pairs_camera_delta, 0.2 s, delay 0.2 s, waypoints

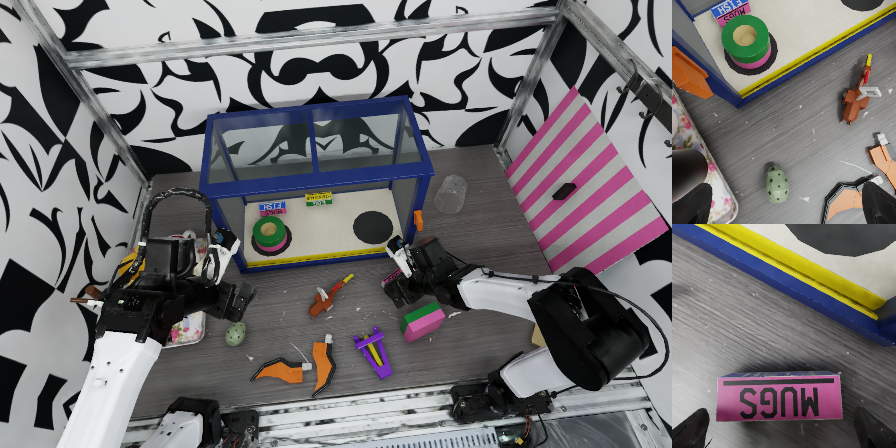R 165 141 932, -31 11 94, 79 -51 33, 95. L -210 120 733, 26 1 97, 91 33 -25, 94. Camera 889, -3 -56 -83

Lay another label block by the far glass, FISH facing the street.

R: position x=-11 y=-6 z=+14 rotation rx=+1.4 ry=-0.6 rz=+0.1 grip=+1 | L: rotation rx=-0.2 ry=-0.5 rz=-0.1 grip=+1
